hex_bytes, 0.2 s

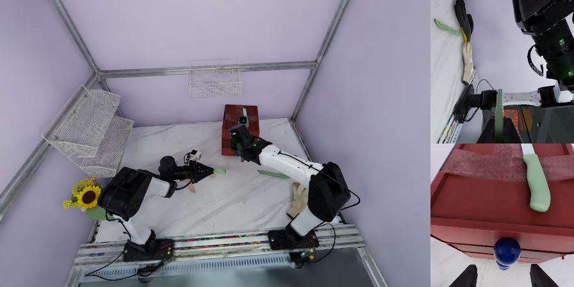R 111 640 546, 2 58 81, 100 -1 -2, 49. L -34 669 386, 100 -1 5, -1 -100 2, 6. Camera 847, -1 78 63, 100 2 0

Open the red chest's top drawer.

7F58138A27E6800804727800800800800800800FFF
